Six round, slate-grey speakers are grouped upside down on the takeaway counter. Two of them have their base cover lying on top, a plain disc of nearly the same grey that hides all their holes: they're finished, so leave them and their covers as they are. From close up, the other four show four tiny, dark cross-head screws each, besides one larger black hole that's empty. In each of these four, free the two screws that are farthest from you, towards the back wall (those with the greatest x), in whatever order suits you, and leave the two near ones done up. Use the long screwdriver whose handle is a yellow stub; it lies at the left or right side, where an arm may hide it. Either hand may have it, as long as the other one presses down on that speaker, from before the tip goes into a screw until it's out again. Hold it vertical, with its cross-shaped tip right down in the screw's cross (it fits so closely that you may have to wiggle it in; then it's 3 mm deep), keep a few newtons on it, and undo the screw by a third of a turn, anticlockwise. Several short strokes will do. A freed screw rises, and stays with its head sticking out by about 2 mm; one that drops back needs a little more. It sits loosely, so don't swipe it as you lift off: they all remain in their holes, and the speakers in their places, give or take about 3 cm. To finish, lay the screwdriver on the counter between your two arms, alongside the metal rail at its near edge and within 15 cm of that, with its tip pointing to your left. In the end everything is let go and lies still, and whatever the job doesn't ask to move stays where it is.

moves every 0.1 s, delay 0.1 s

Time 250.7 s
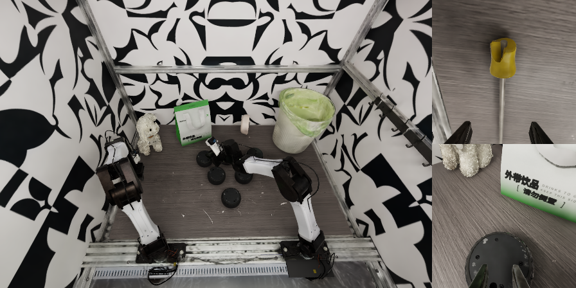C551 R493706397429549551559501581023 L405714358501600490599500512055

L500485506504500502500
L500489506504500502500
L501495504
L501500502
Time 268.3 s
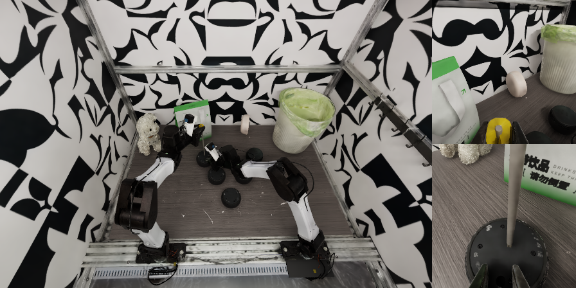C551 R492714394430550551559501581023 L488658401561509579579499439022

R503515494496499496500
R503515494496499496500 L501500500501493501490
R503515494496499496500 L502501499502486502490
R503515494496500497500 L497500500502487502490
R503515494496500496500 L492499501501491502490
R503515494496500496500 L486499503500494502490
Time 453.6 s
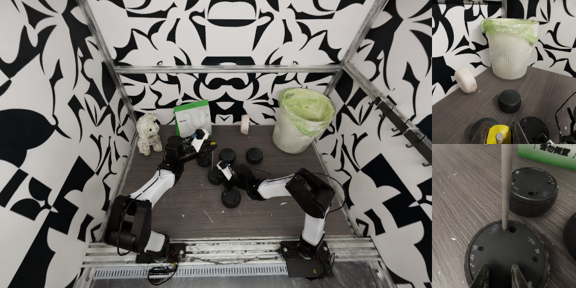C551 R508714368432552552561501579022 L503659375580510559559500420022

R505513489495497496500 L491499508502467501490
R505513490495497496500 L490499507501467501490
R505513489495497496500 L488499506501467500490
R505513489495497496500 L487498506501467500490
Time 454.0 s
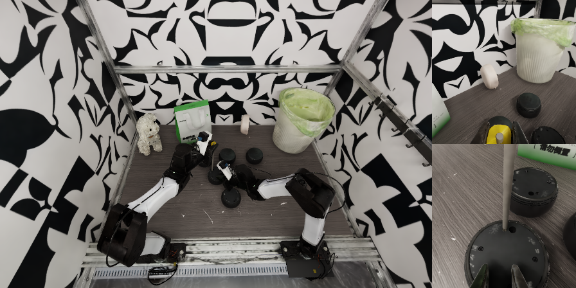C551 R508714368432552552561501579022 L504659376560511579580502440022

R505513489495497496500 L486498504501467500490
R505513489495497496500 L485498503501467500490
R506513490495497496500 L485497502501467499490
R505513490495497496500 L485497502501468499490
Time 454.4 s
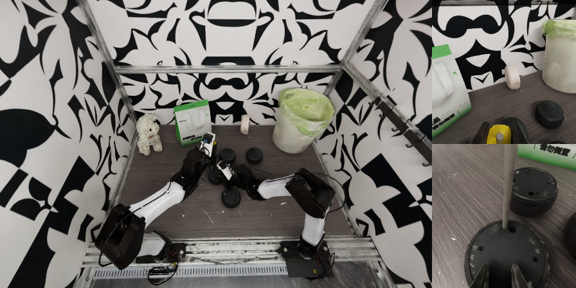C551 R508714368432552552561501579022 L504658377538511592592503462022

R505513489495497496500 L486497502501468499490
R505513489495497496500 L488497501500469499490
R505513489495497496500 L490497500500469498490
R505513489495497496500 L494497500501476498490
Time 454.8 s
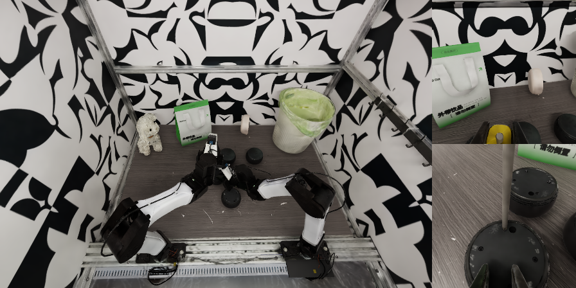C551 R508714368432552552561501579022 L503658377506510599600502493022

R505513489495497496500 L499497499501482498490
R505513490495497496500 L499493499502489497490
R505513489495497496500 L500489499503494496490
R505513489495497496500 L500486498503497495490
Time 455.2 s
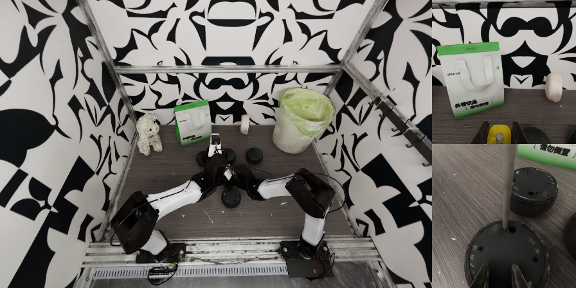C551 R508714368432552552561501579022 L502658377492509599600502508022

R505513489495497496500 L502483499504499495490
R506513490495497496500 L500438496510499489490
R505513489495497496500 L497392494516499483490
R505513489495497496500 L499422495512500488490
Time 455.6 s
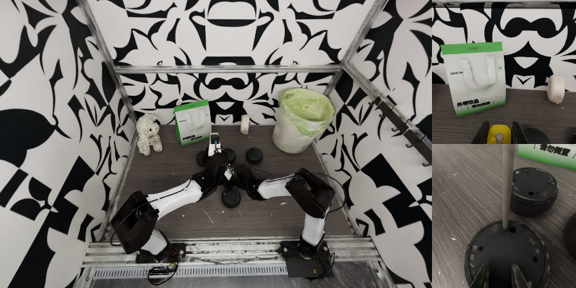C551 R508714368432552552561501579022 L503652378491508599600499509022

R505513490495497496500 L497471495505500496490
R505513489495497496500 L496508494
R505513489495497496500 L500516498498500504490
R505513489495497496500 L500500498
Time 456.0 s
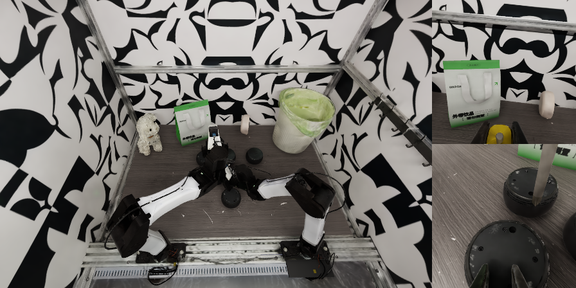C551 R508714368432552552561501579022 L502647378491507599599496509022

R505513489495497496500 L499487497504500498490
R505513489495497496500 L499485497505500497490
R505513489495497496500 L499485497505500498490
R505513490495497496500 L505485497505507498490
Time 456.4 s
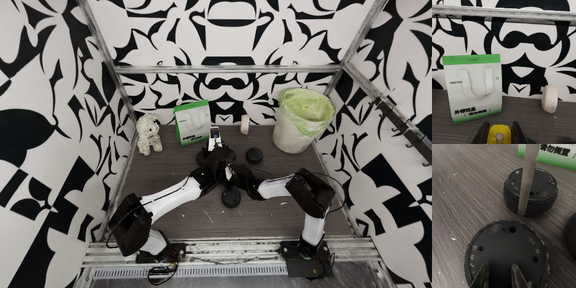C551 R508714368432552552561501579022 L503648378491507599599496509022

R505513489495497496500 L512486497504514500490
R505513489495497496500 L517491497503522501490
R505513489495497496500 L522494497503528502490
R505513489495497496500 L522499498503530503490
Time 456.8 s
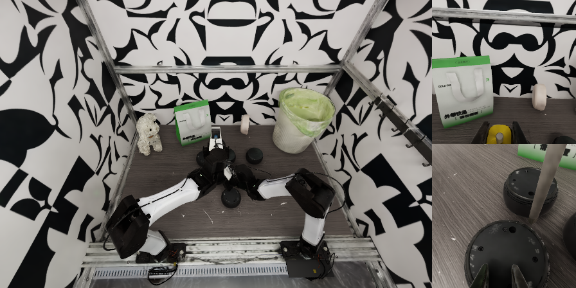C551 R508714368432552552561501579022 L506647377506506600600496494022

R505513489495497496500 L523500497503531503490
R505513489495497496500 L524501496504531503490
R505513490495497496500 L524500494504531502490
R505513489495497496500 L517505496504524502490
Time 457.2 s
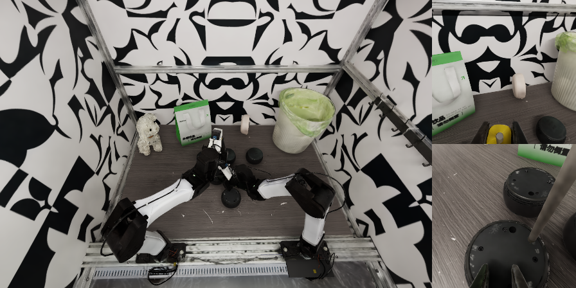C551 R508714368432552552561501579022 L511653377532510594595500468022

R505513489495497496500 L512510497503518501490
R505513489495497496500 L508505497503512500490
R505513489495497496500 L506498498504508500490
R505513489495497496500 L504492500504505499490
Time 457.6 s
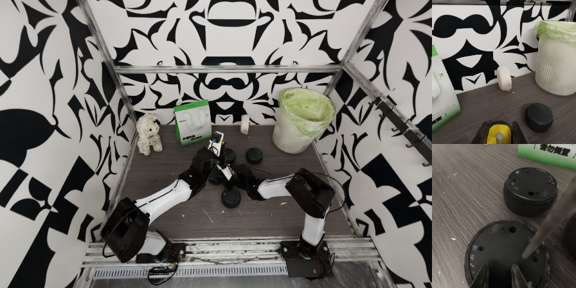C551 R508714368432552552561501579022 L513657376544512589590500456022

R505513489495497496500 L502491501504503499490
R505513489495497496500 L501492502504502499490
R506513489495497496500 L500493502504501499490
R505513489495497496500 L500494502503501500490
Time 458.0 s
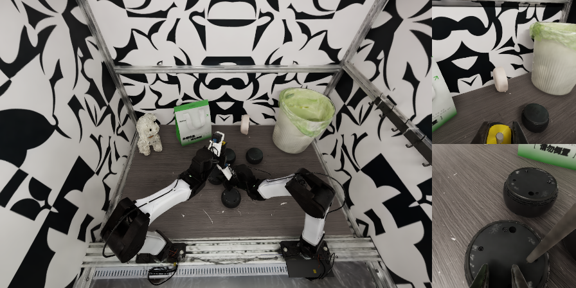C551 R508714368432552552561501579022 L513656376546509588589500454022

R505513489495497496500 L500497501
R506513490495497496500
R505513489495497496500
R505513489495497496500
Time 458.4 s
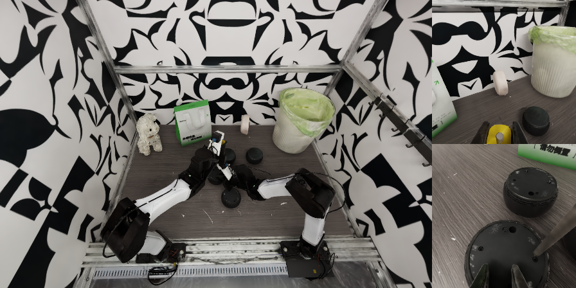C551 R508714368432552552561501579022 L513655376546508588588502453022

R505513489495497496500 L506503505498500502490
R505513489495497496500 L512505510495500504490
R505513489495497496500 L512505510496499503490
R505513489495497496500 L509502506497499502490
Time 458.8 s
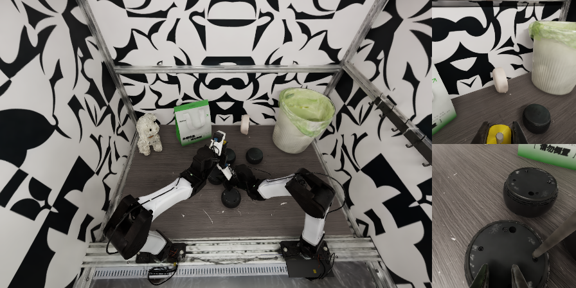C551 R508714368432552552561501579022 L516658379546512588588502453022

R505513489495497496500 L503500501
R505513489495497496500 L503500500
R505513489495497496500 L503500500
R505513490495497496500 L503499500
R505513489495497496500 L503499500
R505513489495497496500 L503499500
R505513490495497496500 L502501500
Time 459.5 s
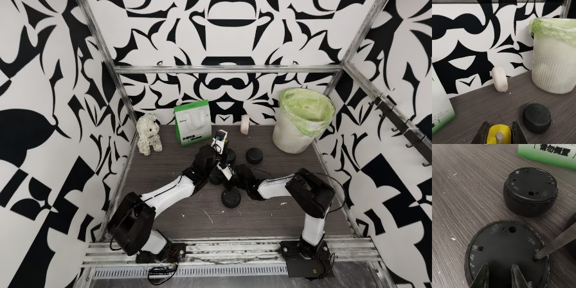C551 R508714368432552552561501579022 L516658379546513588588503453022

R505513489495497496500 L501502500
R505513489495497496500 L500512499496500502490
R505513489495497496500 L499521499493500504490
R505513489495497496500 L500522503492499506490
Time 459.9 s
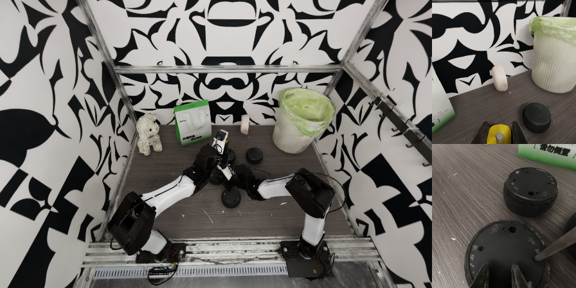C551 R508714368432552552561501579022 L517659379546514588588503453022

R505513489495497496500 L500521508491498507490
R505513489495497496500 L506516501496499508490
R505513489495497496500 L510512491501500508490
R505513490495497496500 L501513485503501503490
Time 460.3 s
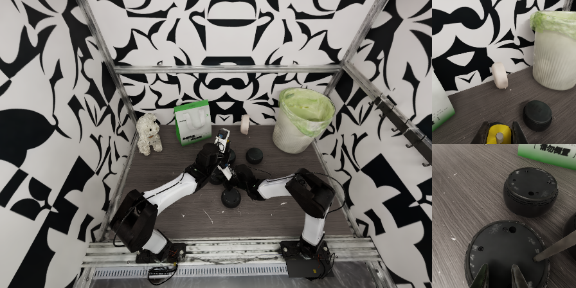C551 R508714368432552552561501579022 L519659380545517588588506454022

R505513489495497496500 L490515483503501497490
R505513490495497496500 L479519492496500493490
R505513490495497496500 L476524500489500493490
R505513489495497496500 L483525513484500499490
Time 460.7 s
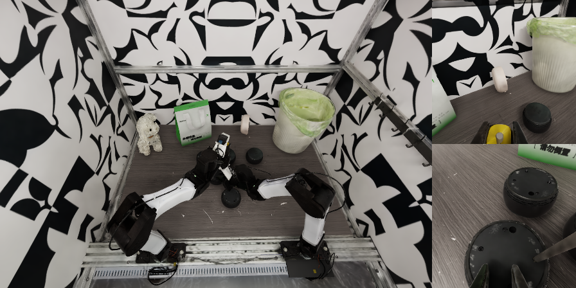C551 R508714368432552552561501579022 L516659378546510588589503454022

R505513490495497496500 L490526518482499505490
R505513489495497496500 L505521512487500511490
R505513489495497496500 L514517505494500514490
R506513490495497496500 L512513491502500511490
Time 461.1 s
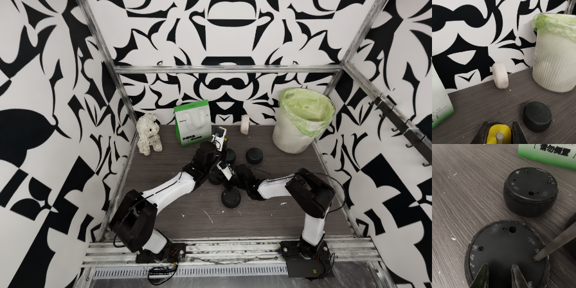C551 R508714368432552552561501579022 L516659383546519587589500453022

R505513490495497496500 L508510482508500508490
R505513489495497496500 L496513481506500501490
R505513489495497496500 L486516481502500495490
R505513490495497496500 L481521492493499494490
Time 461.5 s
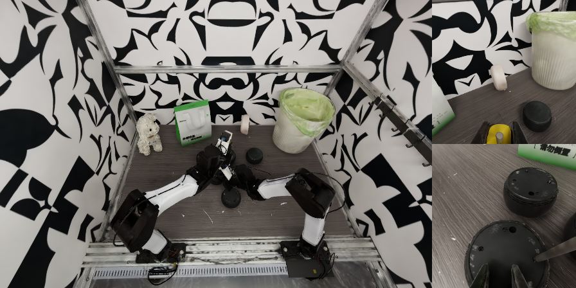C551 R508714368432552552561501579022 L519659378546512588588507453022

R506513490495497496500 L482526502486499495490
R505513489495497496500 L491525510483499501490
R505513489495497496500 L501524512482500507490
R505513490495497496500 L513520506489501511490
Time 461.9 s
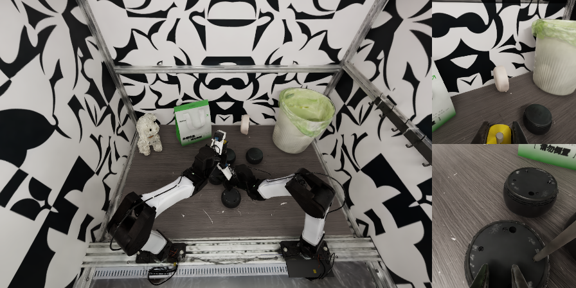C551 R508714368432552552561501579022 L516659381545515588589501455022

R505513490495497496500 L515516498495501512490
R505513489495497496500 L510515494498501510490
R506513489495497496500 L503512491500501505490
R506513489495497495500 L495510492500501500490
